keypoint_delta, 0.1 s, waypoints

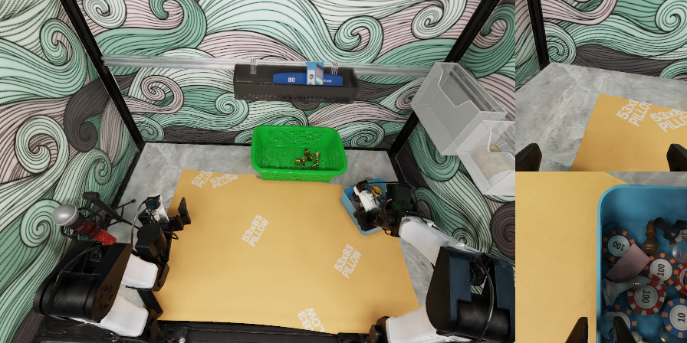R 356 749 424, -16 81 57, 94 -5 33, 20. L -283 694 427, -10 12 99, 99 -8 11, 94. Camera 814, 1 78 63, 100 -1 0

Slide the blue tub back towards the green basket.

R498512506507501499499502495 L500500500500499500500499500
